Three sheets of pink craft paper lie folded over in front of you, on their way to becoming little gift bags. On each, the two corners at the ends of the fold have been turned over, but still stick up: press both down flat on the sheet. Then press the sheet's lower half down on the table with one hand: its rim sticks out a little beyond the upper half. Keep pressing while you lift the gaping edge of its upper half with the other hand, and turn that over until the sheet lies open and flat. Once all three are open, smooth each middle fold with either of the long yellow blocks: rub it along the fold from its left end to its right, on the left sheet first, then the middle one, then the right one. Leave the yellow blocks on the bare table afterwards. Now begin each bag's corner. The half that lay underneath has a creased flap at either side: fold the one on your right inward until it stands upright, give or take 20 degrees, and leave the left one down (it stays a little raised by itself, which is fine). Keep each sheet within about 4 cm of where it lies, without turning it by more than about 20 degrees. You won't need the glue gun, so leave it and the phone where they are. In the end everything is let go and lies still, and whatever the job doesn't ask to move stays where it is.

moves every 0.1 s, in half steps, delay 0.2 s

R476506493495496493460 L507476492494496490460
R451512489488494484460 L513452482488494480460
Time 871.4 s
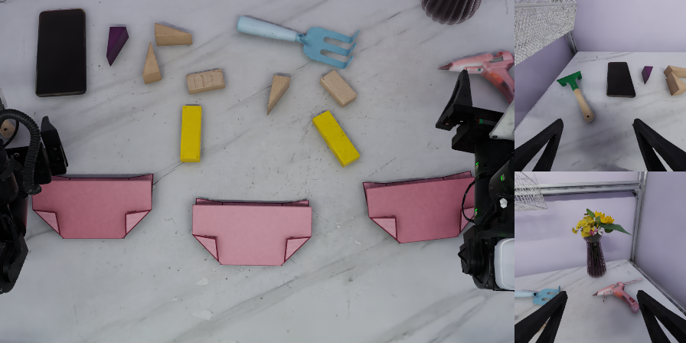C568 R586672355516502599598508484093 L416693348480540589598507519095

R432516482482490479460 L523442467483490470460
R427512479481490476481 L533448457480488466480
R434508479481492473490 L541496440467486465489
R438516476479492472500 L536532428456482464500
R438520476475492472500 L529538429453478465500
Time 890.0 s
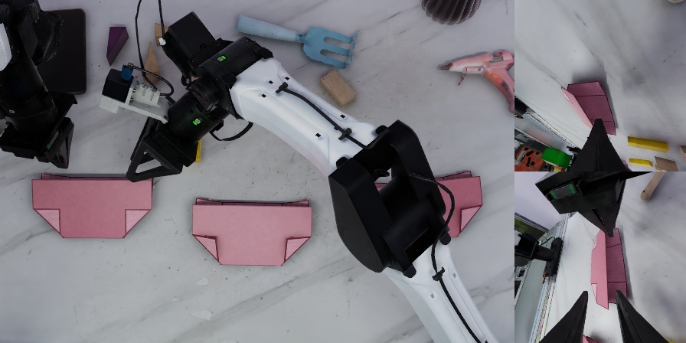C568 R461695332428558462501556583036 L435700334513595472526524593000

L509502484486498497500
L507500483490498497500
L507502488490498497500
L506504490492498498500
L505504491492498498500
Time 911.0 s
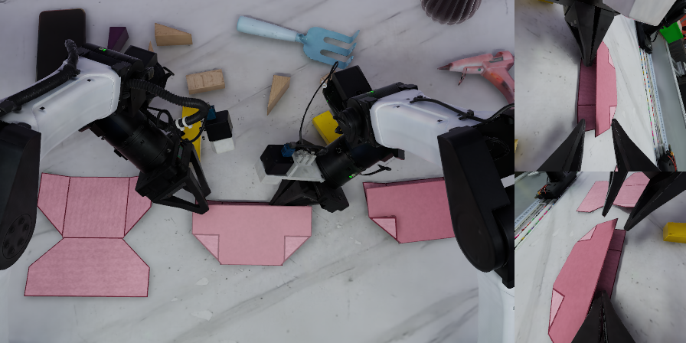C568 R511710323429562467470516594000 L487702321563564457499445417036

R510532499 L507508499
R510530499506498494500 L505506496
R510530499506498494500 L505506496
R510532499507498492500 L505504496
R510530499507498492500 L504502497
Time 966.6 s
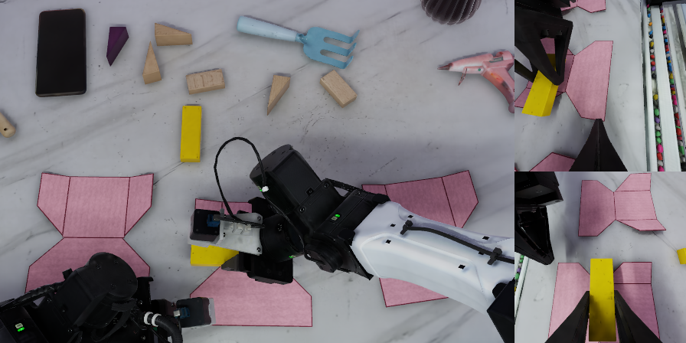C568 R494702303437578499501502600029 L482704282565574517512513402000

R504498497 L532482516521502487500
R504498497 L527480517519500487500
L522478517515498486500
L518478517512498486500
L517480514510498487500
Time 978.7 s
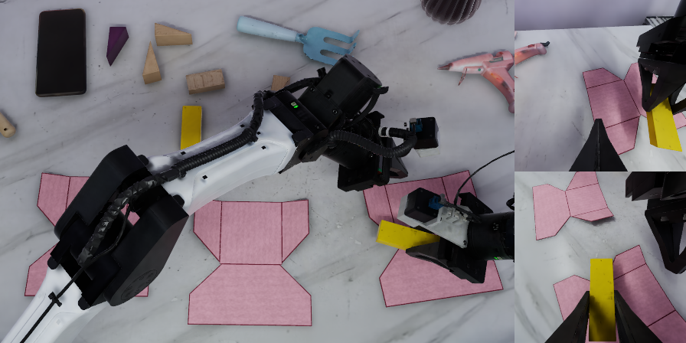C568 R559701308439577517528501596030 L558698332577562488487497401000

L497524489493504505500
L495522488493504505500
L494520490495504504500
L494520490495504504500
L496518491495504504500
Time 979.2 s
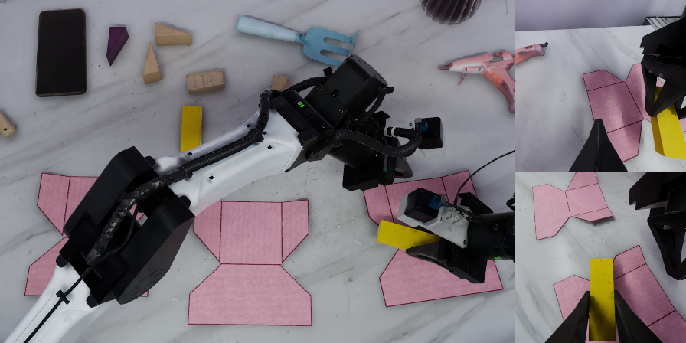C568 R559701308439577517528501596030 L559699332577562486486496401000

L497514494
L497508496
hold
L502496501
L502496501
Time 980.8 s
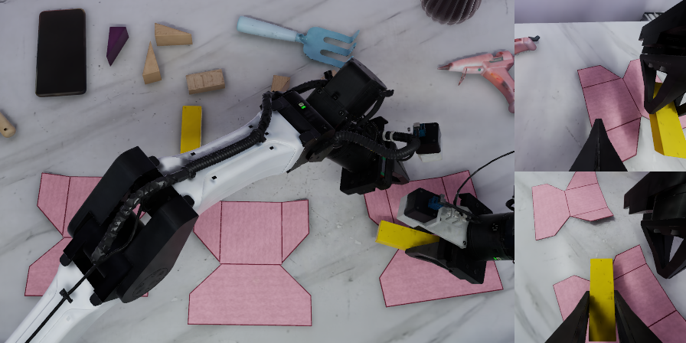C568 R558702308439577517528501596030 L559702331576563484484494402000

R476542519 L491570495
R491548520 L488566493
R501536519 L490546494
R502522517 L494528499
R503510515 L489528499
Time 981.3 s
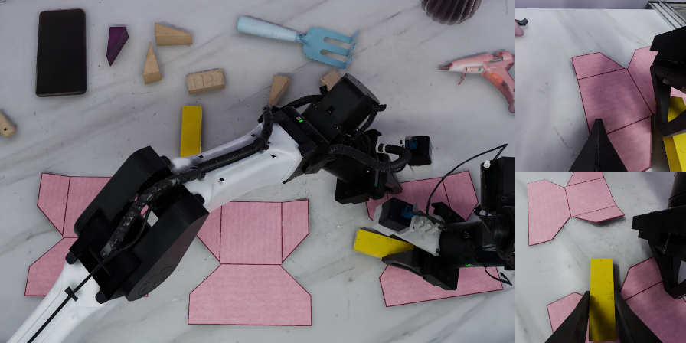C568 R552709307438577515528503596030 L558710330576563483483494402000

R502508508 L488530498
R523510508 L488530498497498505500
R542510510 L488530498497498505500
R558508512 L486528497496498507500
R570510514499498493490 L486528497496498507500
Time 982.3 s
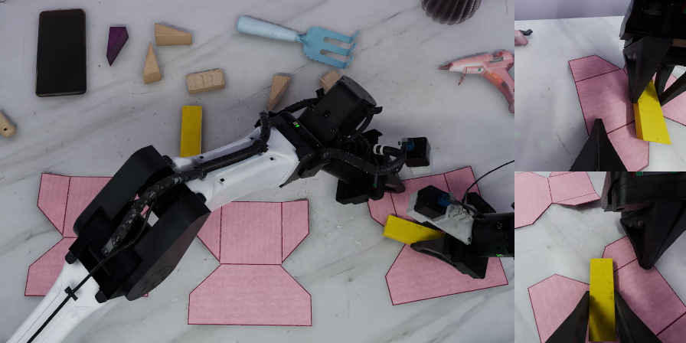C568 R564710313437575521532501595029 L559710330579559483482497402000

R564510492494490494490 L486524497497496510500
R564510492494490494490 L486524497497496510500
R565510491494492494490 L487524495497498510500
R566510493497492494490 L487524495496498511500
R566510493495492493490 L487524495496496511500
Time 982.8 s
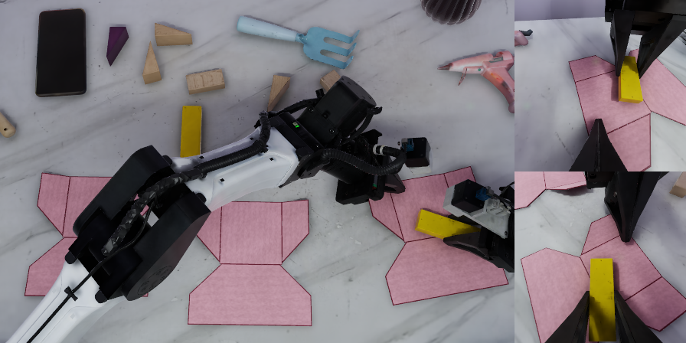C568 R577710315437575520531501595029 L559710330579559484482497402000

R545510489494490494490 L487524495496496511500
R522508485492490498490 L486524497494496510500
R506482481492492498490 L487522495494496510500
R501456482491494500490 L489522496496496511500
R502428485493496501490 L489522496496496511500
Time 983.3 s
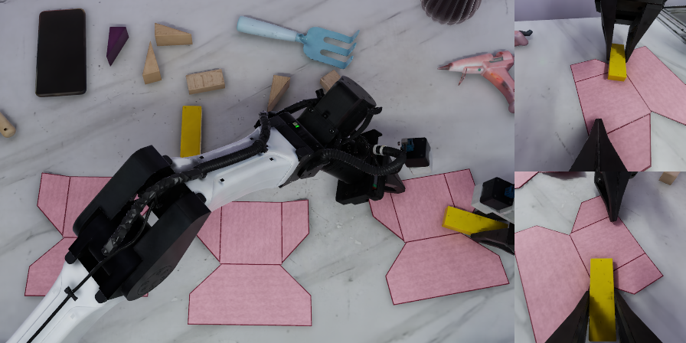C568 R586710316439576521530498595029 L559710330579559484482497402000

R502408488 L487524495494496510500
R501430487495498502490 L496502500494496510500
R497460480492498502490 L503486502496496511500
R494484478488498505490 L509474505497496510500
R496490482491498504490 L517466507
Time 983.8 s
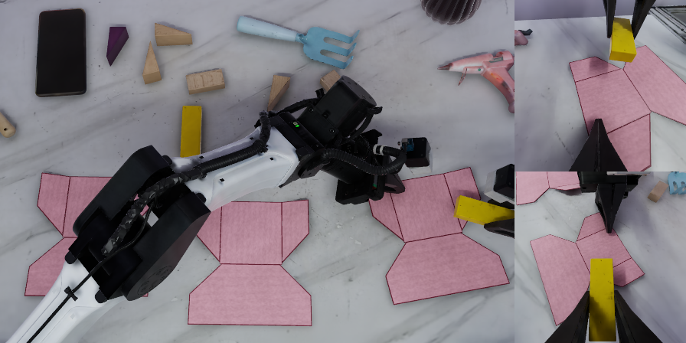C568 R587699317440577521529497596029 L559710330578560483482496402000

R499492486493498501490 L519456506
R501492489 L519450506501502494500
R502492492 L521444507503502490500
R503494495 L525440509505502487500
R502496497 L528434511507502483500
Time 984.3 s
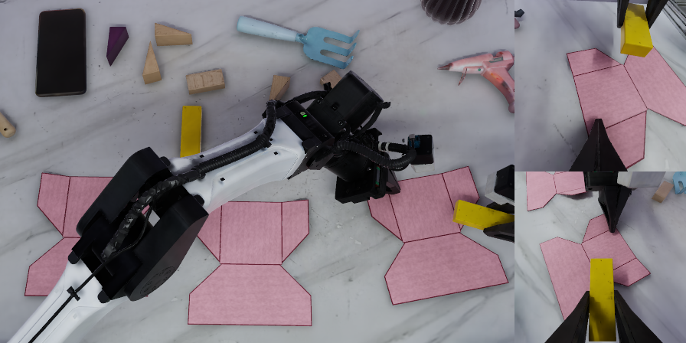C568 R586698315438577517528501596030 L557710330572567482485490402000

L530428512508502482500
L532422513509502480500
L533420514512502479500
L535420515512502479500
L535420515513502477500
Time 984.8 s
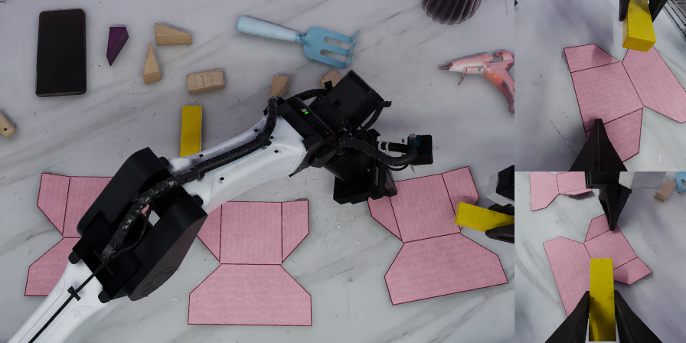C568 R586698314438577516528502596030 L556710329570569481486487402000

L537420516513502477500
L537420516513504477500
L537420516513504477500
L537422516512504475500
L533436511510504478500
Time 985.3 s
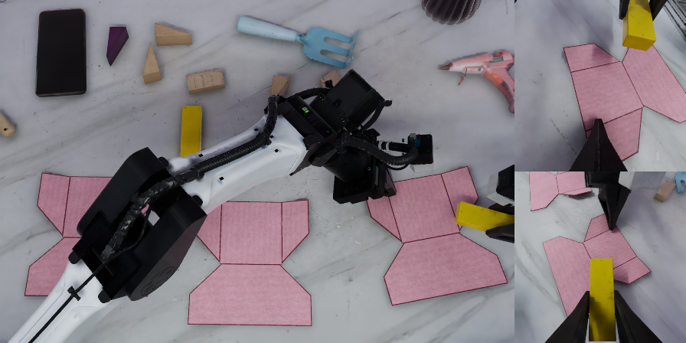C568 R586698314439577516528502596030 L556709329569570481486487402000

L524450507508504482500
L520454505506504485500
L514460503504502489500
L510468503503502490500
L504478500
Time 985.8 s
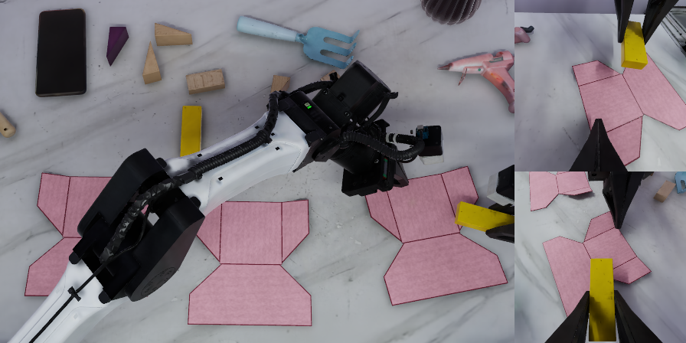C568 R586698314439577516528502596030 L560704331574566483484492402000

L500484500
L497490501
L496500500
L494510499
L494514499
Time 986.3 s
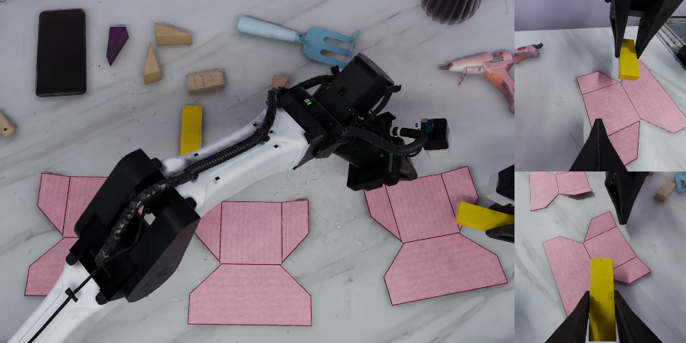C568 R586698314439577516528502596030 L561699331577562483483495402000

L494514499
L496512500
L496510500
L497508501
L497508501
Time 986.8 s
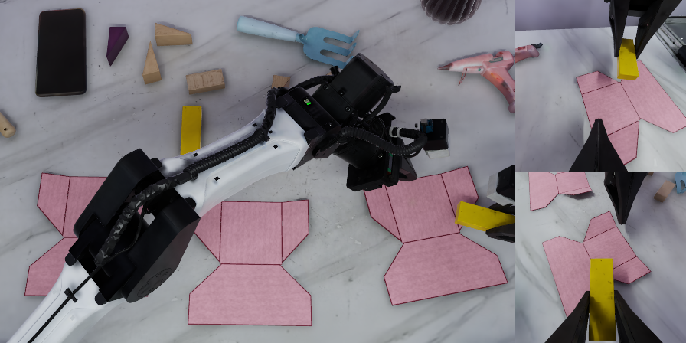C568 R586698314439577516528502596030 L561700331576562483483494402000

L497506501
L497506501
R500500500498514499490 L498486499497484505500
R501502503497530496490 L500468500497468510500
R500504500496544495490 L502440501500454509500
R501508498492550498490 L512410502504448505500
R509510500493554501490 L520414486506446501500
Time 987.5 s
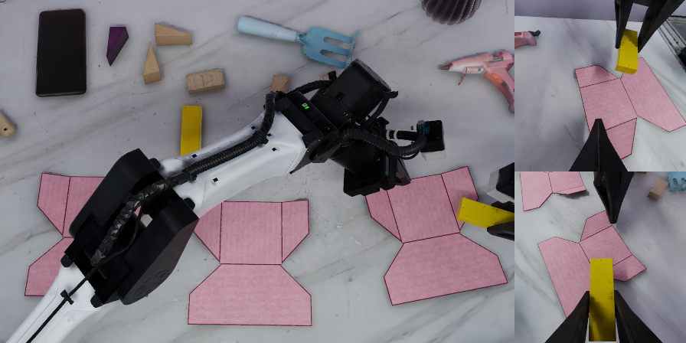C568 R587697314442579521534500594030 L559701330574566486491489401000

R514512503493556501490 L521434475507442499500
R520514502496558500490 L515496477503440502500
R526512503497558501490 L514542487502438501500
R535514504499558502490 L509572512504434497500
R544514504499558502490 L503580527505432496500
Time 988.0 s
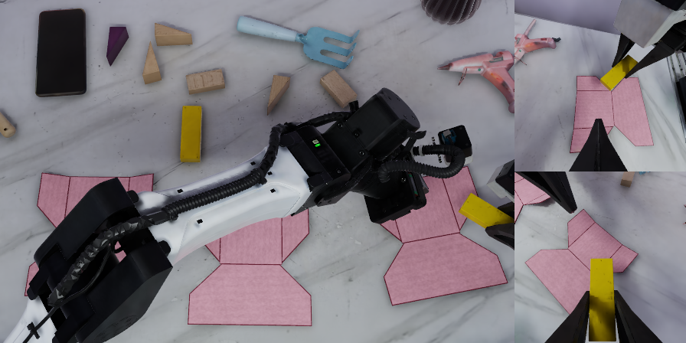C568 R588697314453580537561500579030 L561691321572569507519490402000

R552514502501558503490 L506542538508448491500
R559512501503556504490 L513514537510466490500
R564524500504556505490 L511506534509478492500
R564536500506554506490 L507514525506486497500
R546554500504536505490 L504520518505490498500
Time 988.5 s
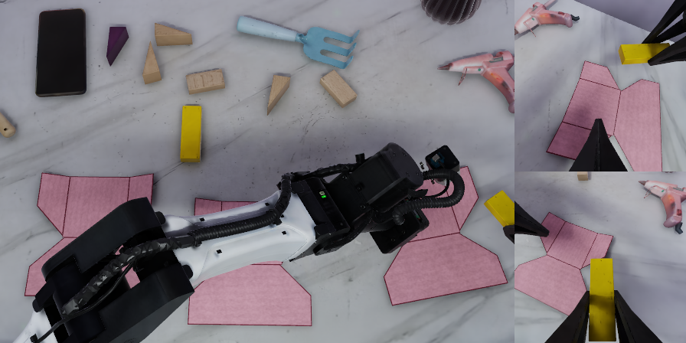C568 R596697313468579552585500552030 L561700321568569526544490411000

R528562507503520502490 L501522514504492500500
R515560511503508499490 L501524510503494502500
R509554508504506497490 L500528504
R509536508505504496490 L497524501
R508526507505502496490 L499512497
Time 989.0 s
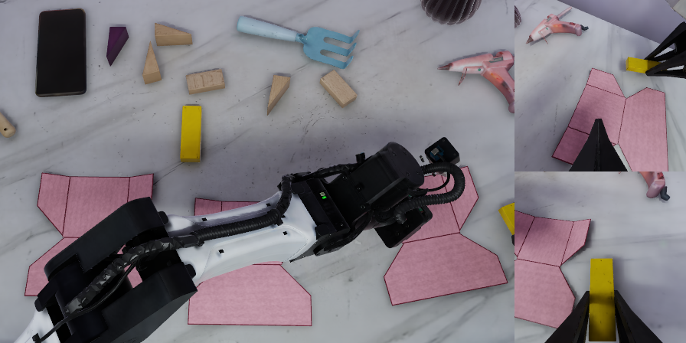C568 R601707311474578557593504536030 L562700324568566531549491413000

R508518507
R503516502 L504494497
R498516499 L502494497
R497516496 L501494498
R497516496499502502519 L501494498
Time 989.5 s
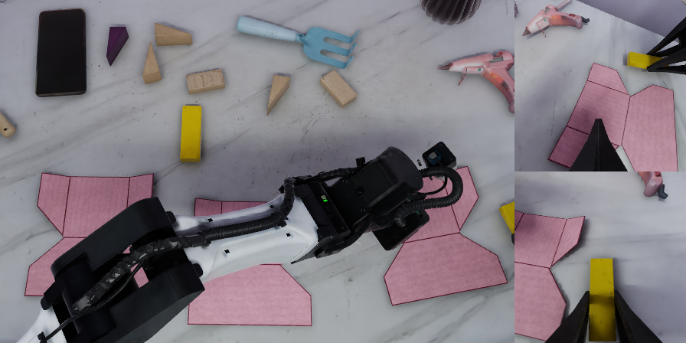C568 R603709313477577559593501536030 L562703323567568531549492413000

R497514496496502503519 L500496500
R500506500499502502518 L500494500
L500494500
L500496500
L500496500
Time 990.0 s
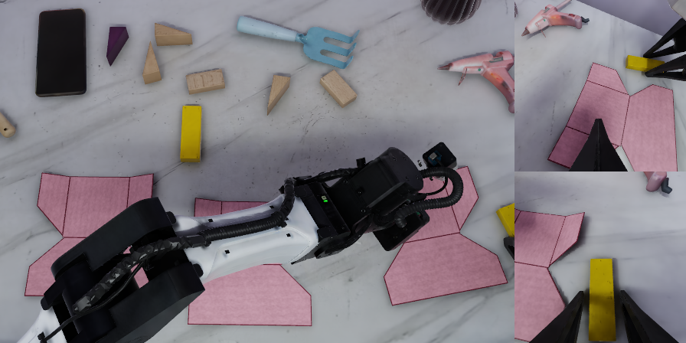C568 R603710313477577559594502535047 L562703323567568531549492413000

R497480496 L500496500
R497458496 L500496500
R498430499 L500496500
R504406505 L500496500
R492422518491500508500 L500496500
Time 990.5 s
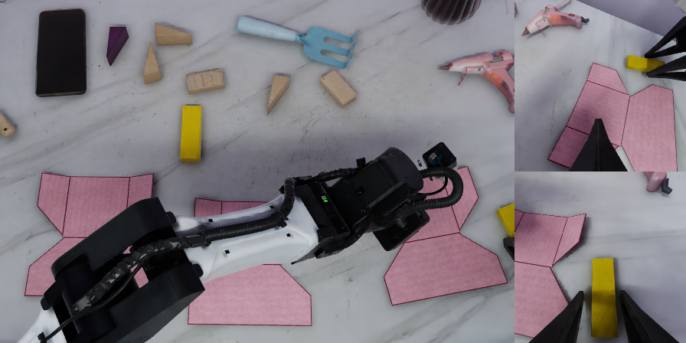C568 R602708312476577559594503535048 L562703323567568531549492413000

R473450524477498521500
R457480531463498532500
R452494533457500535500 L500496500
R455498532454502534500 L500496500
R456494533453504531500
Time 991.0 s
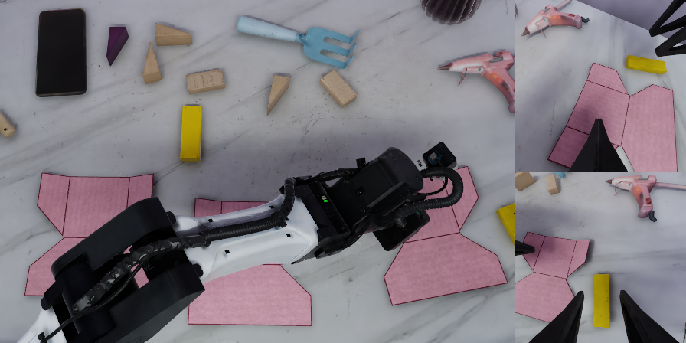C568 R601697319469579552593512536048 L562703323567568531549492413000

R458494534453504531500 L500496500
R456494533452504528500
R466494515463504521500
R469496510465502517500
R471498507466502515500
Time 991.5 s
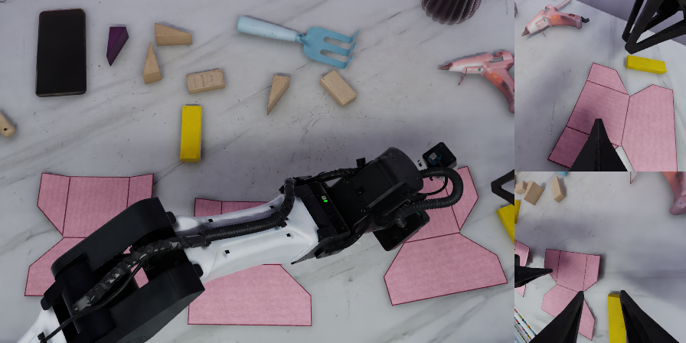C568 R593698329454583531588538530048 L562703323567568531549492413000

R472500514468500516500
R475498507475500511500
R480500498478500511500
R484502496481500510500
R487506499481498510500
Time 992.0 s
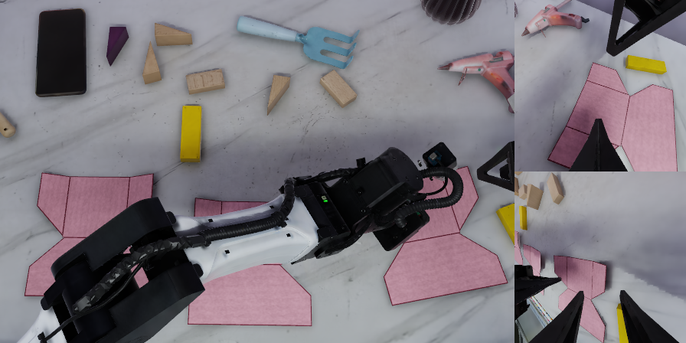C568 R590699332447583518584550521048 L562703323567568531549492413000

R484508500481498510500
R484506500482498508500
R484504500483498509500
R487500499487496507500
R488496498490496506500
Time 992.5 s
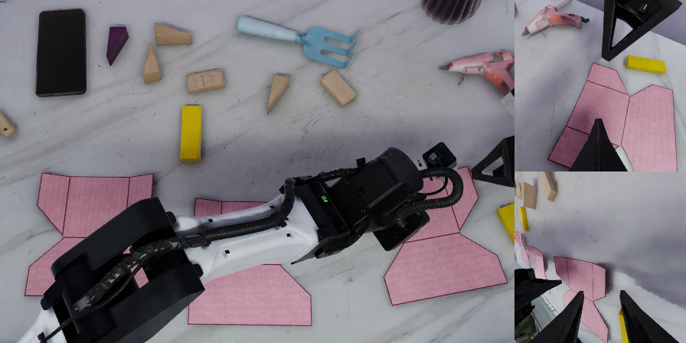C568 R589702333443582510582555515048 L562703323567568531549492413000

R489490496493496505500
R489488496494498503500
R489490496495498504500
R489492496496496503500
R492492498
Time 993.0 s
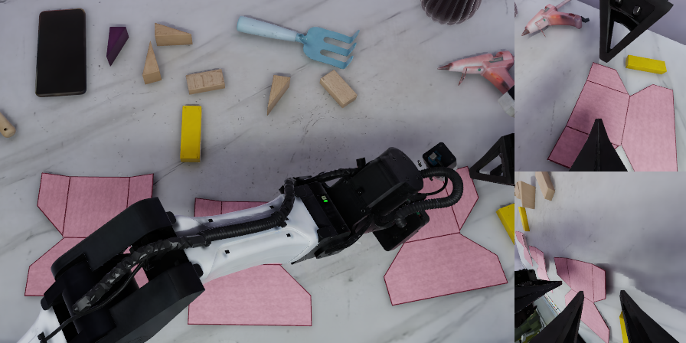C568 R588703334442581508581557513048 L562703323567568531549492413000

R495494497
R499498497
R499500497
hold
hold
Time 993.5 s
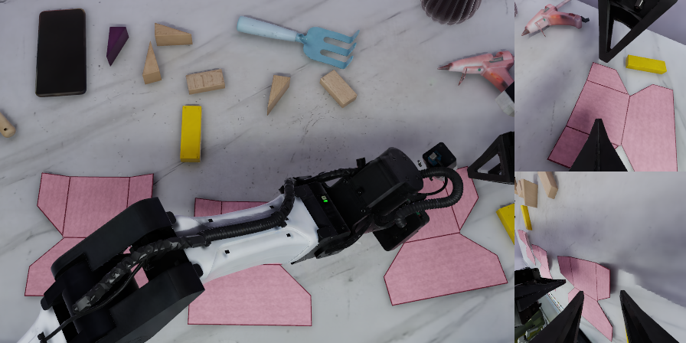C568 R587702333441581505580558513048 L562703323567568531549492413000

hold
hold
hold
R495518502 L499522502
R490536501502498501500 L497542501
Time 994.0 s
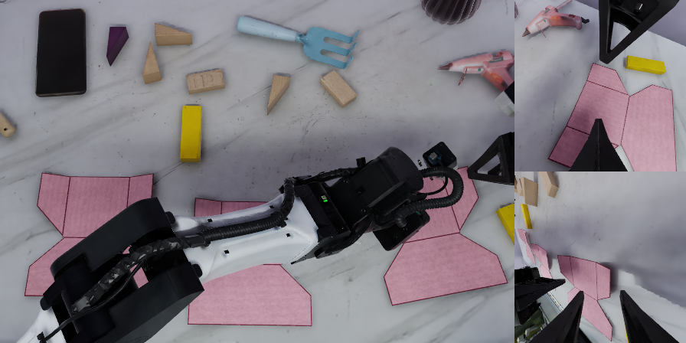C568 R587702333441581505580558514048 L562702323567568531549492413000

R488540500 L497554501
R487536499 L498564503
R492520502 L496570503
R495510504 L489582499
R496508503 L489584496
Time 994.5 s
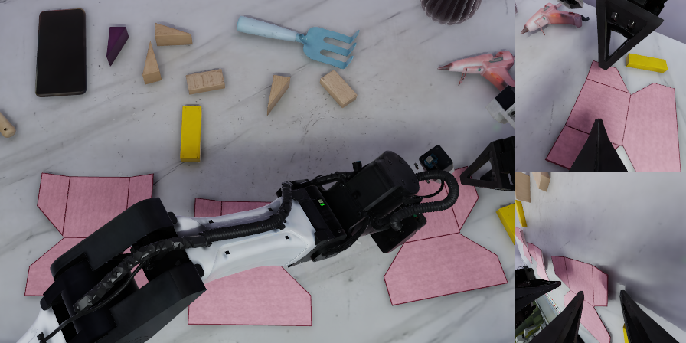C568 R586706333441580504580558515048 L561704323568566532549492413000

R496506500 L490576497497500505500
R486504497 L496562503
R475502495 L496554503
R469498494 L496554503
R470496492 L496558500497500505500
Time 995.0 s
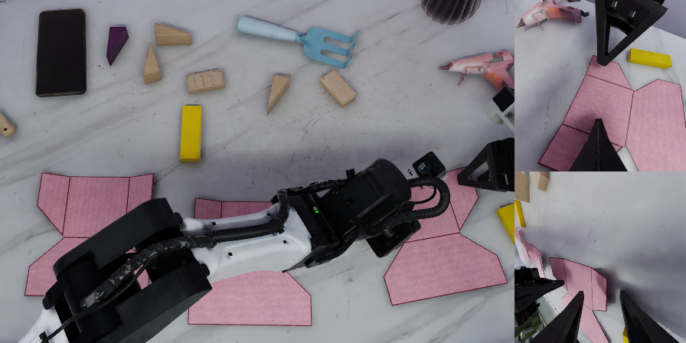C568 R584708333440580505579559515048 L561707323568565532549492413000

R476486493499502493500 L494554499496500507500
R482478495499502493500 L494538499497500505500
R484468496499502493500 L491530495496500507500
R486460497502502492500 L490530494495500509500
R484460496501504494500 L488530493495500509500
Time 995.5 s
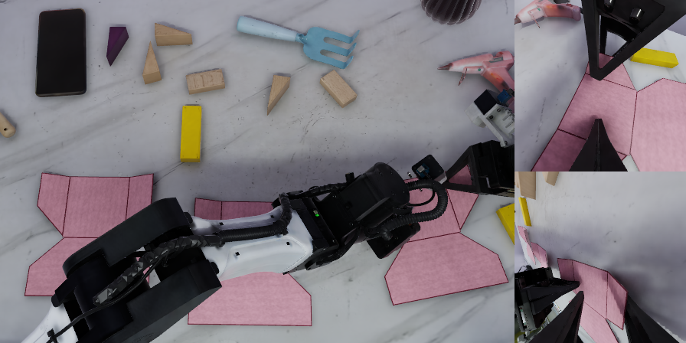C568 R578707332438579503578561515048 L562710323569564533549492413000

R482466492501504494500 L488528493495500509500
R485476489498504495500 L488528493495500509500
R487484490 L488528493495500509500
R493486496 L488528493495500509500
R499488497 L488526493495500509500
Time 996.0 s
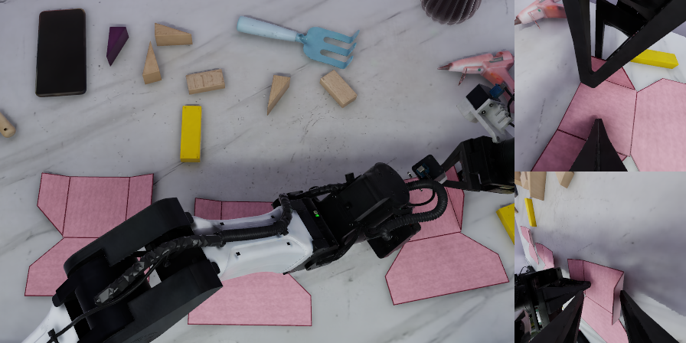C568 R573703331439579504579559516048 L562710323570564533549492413000

R504486500503502495500 L488526493495500509500
R506486501505502496500 L488526493495500509500
R506484501505502496500 L488526493495500509500
R506486501505502496500 L488526493495500509500
R520476505503502495500 L490524494495500509500
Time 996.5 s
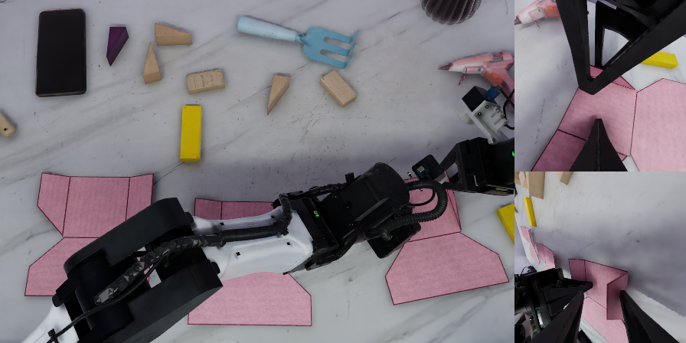C568 R572703330439579503579560515048 L562710323570564533549492413000

R536470506 L490524494496500507500
R536452504 L503494502496500507500
R534432505 L518466508496500507500
R520448497 L517456507496500507500
R509466492 L509452505
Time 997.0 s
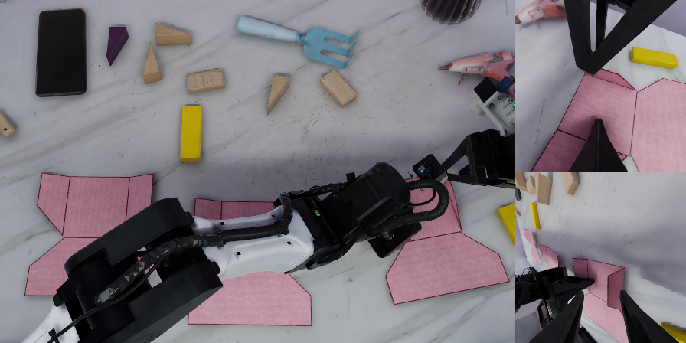C568 R575698332441580506580558515048 L562710324569565533549492413000

R507486488 L505446503
R508494493 L507440504
R509494500 L509434505504500493500
R507496504 L510428506504500493500
R505500503 L510422506505500491500
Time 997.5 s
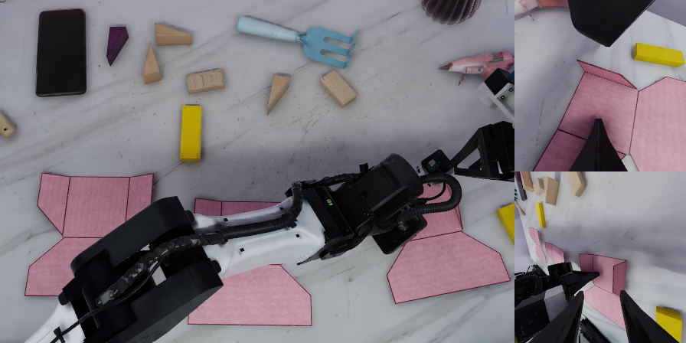C568 R577692331441580504580558514048 L562710324564570530549492413000

L510422506506500490500
L512422507507500488500
L514422508507500488500
L514422508507500488500
L514422508507500488500
